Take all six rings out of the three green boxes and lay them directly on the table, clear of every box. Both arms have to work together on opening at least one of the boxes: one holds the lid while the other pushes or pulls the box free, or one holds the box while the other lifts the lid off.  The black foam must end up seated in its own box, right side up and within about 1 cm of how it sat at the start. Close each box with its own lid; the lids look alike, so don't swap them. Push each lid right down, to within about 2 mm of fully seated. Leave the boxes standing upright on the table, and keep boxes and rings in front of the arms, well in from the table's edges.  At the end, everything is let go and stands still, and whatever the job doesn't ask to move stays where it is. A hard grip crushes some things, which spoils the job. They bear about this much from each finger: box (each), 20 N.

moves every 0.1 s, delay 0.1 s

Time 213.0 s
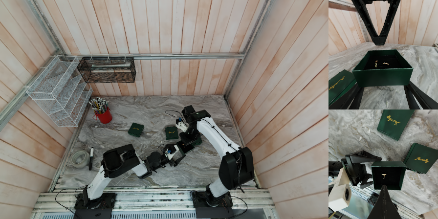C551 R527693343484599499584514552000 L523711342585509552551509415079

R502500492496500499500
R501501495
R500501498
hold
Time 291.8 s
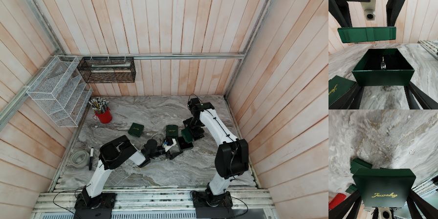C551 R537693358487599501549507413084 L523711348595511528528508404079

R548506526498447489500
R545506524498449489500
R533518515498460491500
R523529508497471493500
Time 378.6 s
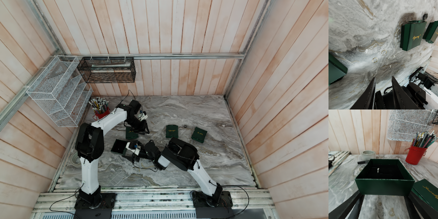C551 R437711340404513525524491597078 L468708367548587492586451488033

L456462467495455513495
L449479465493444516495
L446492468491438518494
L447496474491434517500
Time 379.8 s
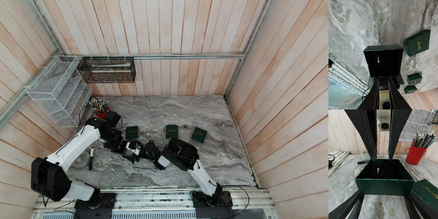C551 R437711340404513525524491597078 L433698337512599505526492596019

L490500500502492504500
L492496503504495503500
L492496503504496503500
L492496502504496503500
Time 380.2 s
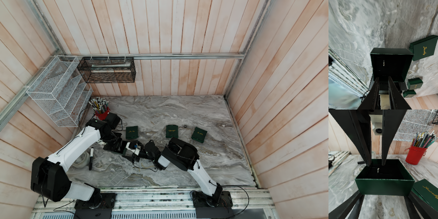C551 R437711340404513525524491597078 L433700336511599504521494598019

L492496502503496503500
L492495502503496504500
L493496502503497503500
L495497501502498502500
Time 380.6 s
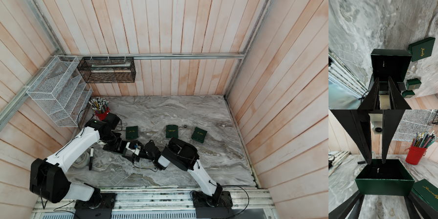C551 R437711340404513525524491597078 L432699336510599506519492598019

L497498501
hold
hold
hold
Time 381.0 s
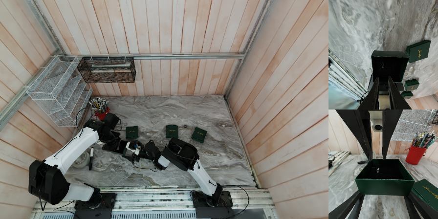C551 R437711340404513525524491597078 L431699337508599508517491598019

hold
L500501499
L499501499499502500500
L496502500499504499500
L494504500500506498500
L496510500500506498500
L501516500500506497500
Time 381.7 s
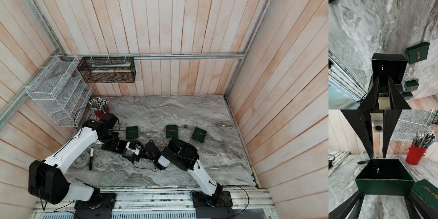C551 R437711340404513525524491597078 L428699337508599507518491598019

L506518502501506497500
L507518504501504497500
L507516505501503497500
L507514505501503497500
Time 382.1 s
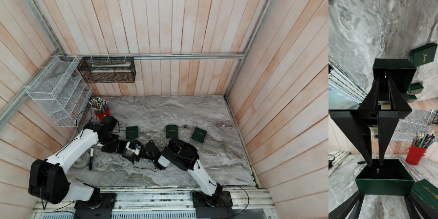C551 R437711340404513525524491597078 L428704336508599507520492598019

L507511504501503498500
L506508503500503498500
L506505502500503498500
L506505501499503498500
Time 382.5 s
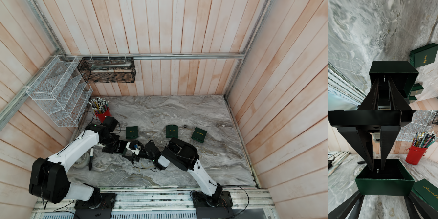C551 R437711340404513525524491597078 L428706337509599508520490598019

L505504500499503498495
L505504500499503498495
L505504499499503499493
L503503499499502499494
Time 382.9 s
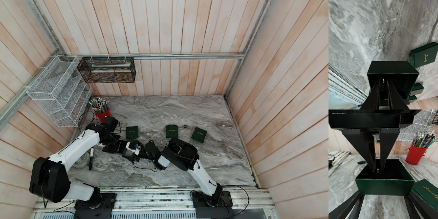C551 R437711340404513525524491597078 L429707338510599508521490597013

L502502499500501499495
L501500500500500500495
L501499500500500500495
hold
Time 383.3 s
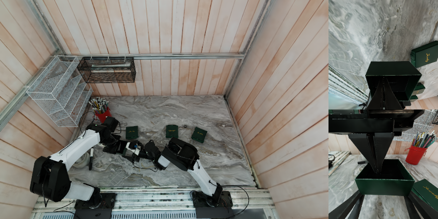C551 R437711340404513525524491597078 L429708338511599507522491597002

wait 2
L500499500500500500506
L499498500
L499497500
L499494500
L499490500
L498484499
L498481499
L498483499
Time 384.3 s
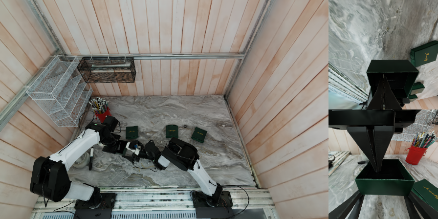C551 R437711340404512525524491597078 L429706338511599506522491597001

L499487498
L499491497
L499492498
L499492500
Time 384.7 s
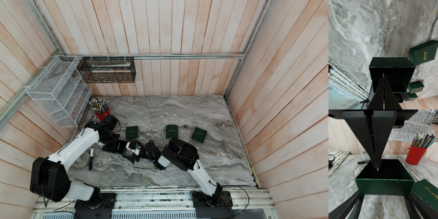C551 R437711340404512525524491597078 L429704337510599505522493597002

L499492501
L500492501
L500493501
L500496501
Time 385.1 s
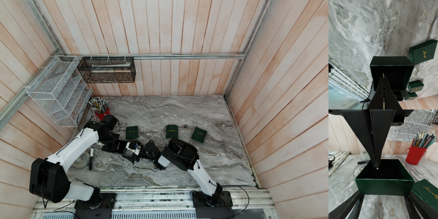C551 R437711340404512525524491597078 L429703337511599506523491597002

hold
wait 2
L500498501
L500496502
L500488502
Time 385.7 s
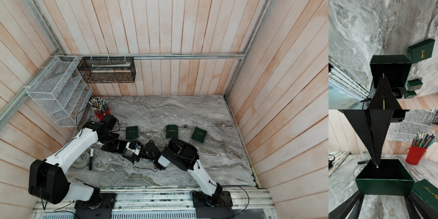C551 R437711340404512525524491597078 L429701337511599507523490597002

L500482501
L499480499
L498481497
L496489497497500501500
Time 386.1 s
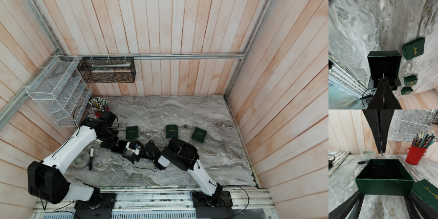C551 R437711340404512525524491597078 L429695339512599510523488597002

L495495500497500501500
L487501518497500501500
L481504536
L474506558499500501500
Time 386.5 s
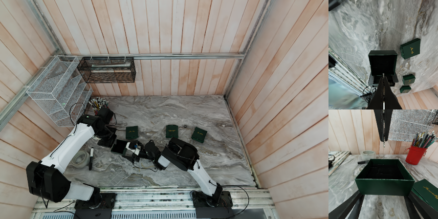C551 R437711340404512525524491597078 L427691342512599509521489597002

L471507568501502501500
L473513566505503500500
L476519559509503500500
L485532539513503500500
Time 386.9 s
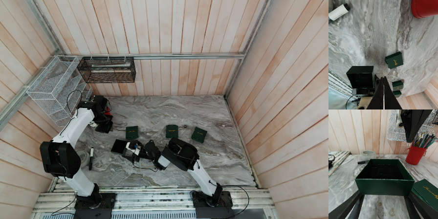C551 R437711340404512525524491597078 L417693363511599511519487597002

L493539529516503500500
L499547519518502500500
L501543518522501500500
L500535521526499500500
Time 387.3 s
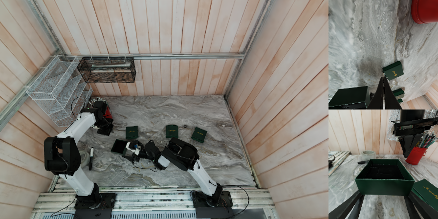C551 R437711340404512525524491597078 L414708366511598518521480596002

L500531525528499499500
L501526526526499499500
L501524526523498499500
L500515524519498499500
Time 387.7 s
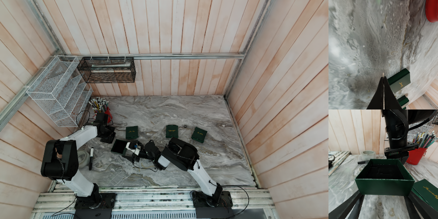C551 R437711340404512525524491597078 L414722366511594533521466591002

L500511521515498499500
L500507516510498499500
L500508510507498499500
L500508506504498499500
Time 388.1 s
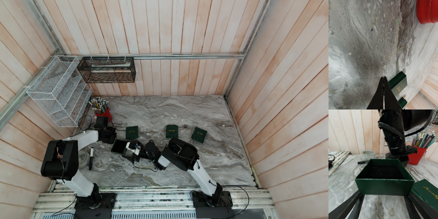C551 R437711340404512525524491597078 L414724370512589544521454586002

L499510502
L499509502
L499509501
L500509500500498500514
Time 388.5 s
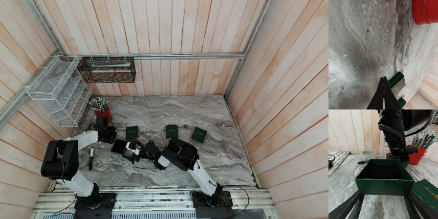C551 R437711340404512525524491597078 L414724371512588546521452585002

L500509500500498500509
L500508500500499500520
L500504500500499500513
L500501501501500500515
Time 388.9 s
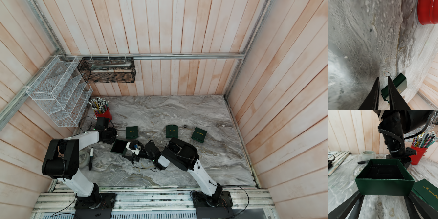C551 R437711340404512525524491597078 L414726371512588546520453586021

L500499501501500500508
hold
hold
hold
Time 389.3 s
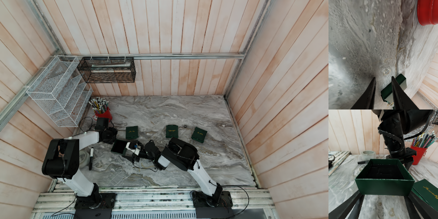C551 R437711340404512525524491597078 L414726371512588547519452585032

hold
L499495499
L499490499
L498467495
L497444492
L499417496501502501500
L501405498500504501500
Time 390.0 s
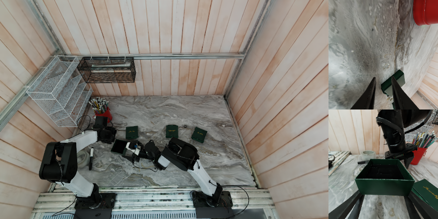C551 R437711340404512525524491597078 L414718370512588546519452586032

L509411496493513502510
L516423489486522504510
L525449485480532507516
L531474482475539509512
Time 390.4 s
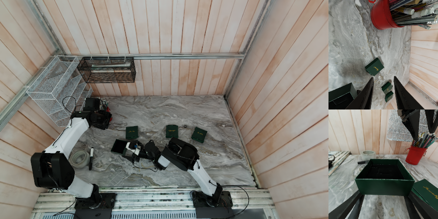C551 R437711340404512525524491597078 L415685377513586549528449581044

L537500478473544511518
L537508478474546513512
L535513481478546514517
L533515486481546515512
